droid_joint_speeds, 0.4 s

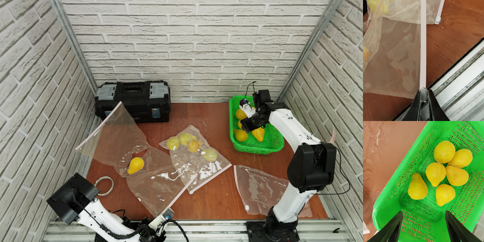R joints 5 103 90 -51 3 -23, 437 -278 159, 42 -2 -91, 40 -89 20, 68. L joints -124 70 26 -59 -42 -81, 36 156 52, 65 -23 -72, -62 -72 -32, 12. Camera -127 67 883, 63 -1 -78, -1 -100 0

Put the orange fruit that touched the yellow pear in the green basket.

[0.30, -0.23, -0.13, 0.01, -0.01, -0.18, 0.26, 0.00, 0.00, 0.00, 0.00, 0.00, 0.00, 0.90]
